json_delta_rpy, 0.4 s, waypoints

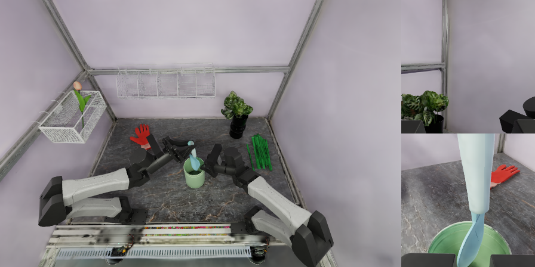R 201 -56 161, 33 87 -36, 94 -35 1, 4. L 221 -12 324, 56 -78 30, -82 -58 2, 21. Camera -180 -79 875, 64 5 -77, 7 -100 -1

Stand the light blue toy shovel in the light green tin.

{"right": {"position": {"x": -0.5, "y": -1.8, "z": -7.9}, "rotation": {"roll": -1.1, "pitch": 1.4, "yaw": -0.2}, "grip": 0.06}, "left": {"position": {"x": -5.8, "y": 8.2, "z": -50.4}, "rotation": {"roll": 1.1, "pitch": 1.1, "yaw": -1.2}, "grip": 0.00}}
